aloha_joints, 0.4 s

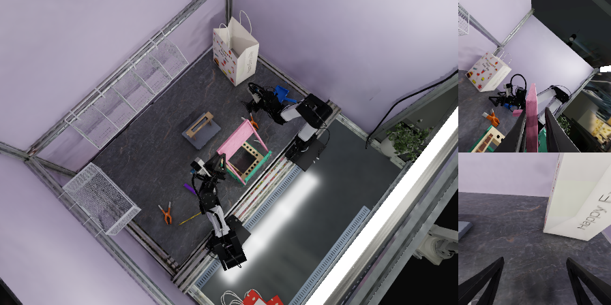R joints 0 90 20 45 -1 -2, 380 -307 71, 91 0 -42, 1 -100 3, 91. L joints -24 65 20 74 45 -64, 219 73 321, 28 -90 34, -76 1 65, 24. Camera -11 290 1498, 18 -20 -96, -74 -67 0
[-0.412, 1.140, 0.347, 1.293, 0.779, -1.125, 0.26, -0.008, 1.568, 0.348, 0.789, -0.012, -0.039, 1.00]

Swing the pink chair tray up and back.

[-0.506, 0.900, 0.315, 1.174, 0.765, -0.856, 0.25, -0.008, 1.568, 0.348, 0.789, -0.012, -0.039, 1.00]
